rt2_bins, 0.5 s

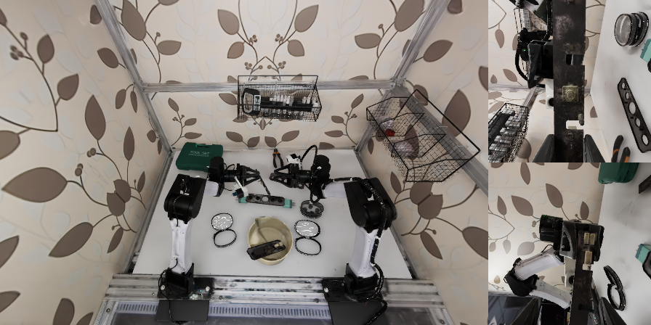R 397 -57 190, 10 100 -2, 7 -3 -100, 50. L 415 30 166, 2 -100 -2, -6 2 -100, 24. Camera -145 48 887, 66 4 -75, 1 -100 -4

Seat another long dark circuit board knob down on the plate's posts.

0 126 135 127 131 133 128 118 128 125 129 125 123 124 202
